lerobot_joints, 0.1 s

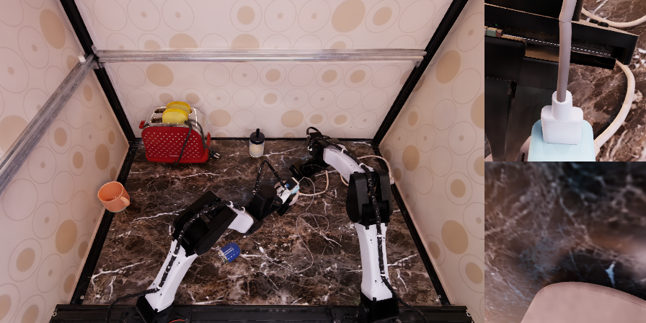R joints 11 137 115 -59 -31 56, 471 -130 43, 2 53 -85, -68 -62 -40, 0. L joints -45 131 69 45 3 12, 412 -122 63, 64 -72 -29, -77 -61 -17, 27. Camera -124 62 885, 64 0 -77, 0 -100 1
{"right_j1.pos": 10.7, "right_j2.pos": 137.4, "right_j3.pos": 114.7, "right_j4.pos": -59.0, "right_j5.pos": -31.0, "right_j6.pos": 55.9, "right_grip.pos": 0, "left_j1.pos": -45.4, "left_j2.pos": 131.2, "left_j3.pos": 69.3, "left_j4.pos": 45.1, "left_j5.pos": 3.1, "left_j6.pos": 11.6, "left_grip.pos": 29}

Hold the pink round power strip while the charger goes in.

{"right_j1.pos": 11.2, "right_j2.pos": 139.3, "right_j3.pos": 113.0, "right_j4.pos": -59.4, "right_j5.pos": -28.6, "right_j6.pos": 56.3, "right_grip.pos": 0, "left_j1.pos": -45.4, "left_j2.pos": 131.4, "left_j3.pos": 68.8, "left_j4.pos": 44.3, "left_j5.pos": 3.3, "left_j6.pos": 5.8, "left_grip.pos": 0}
